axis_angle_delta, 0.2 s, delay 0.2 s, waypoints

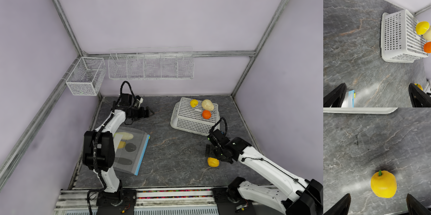R 184 -231 113, 30 -7 -95, -25 -97 -1, 85. L 429 156 163, 39 -63 -67, -21 -77 60, 95. Camera -116 78 886, 64 -2 -77, -2 -100 0

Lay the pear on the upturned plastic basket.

right position: -1.3 -0.1 -0.6; rotation: -0.41 -0.56 -0.72 2.8; gripper: 8.6
left position: 0.0 0.0 0.0; rotation: 0.78 0.62 0.09 0.7; gripper: 9.6
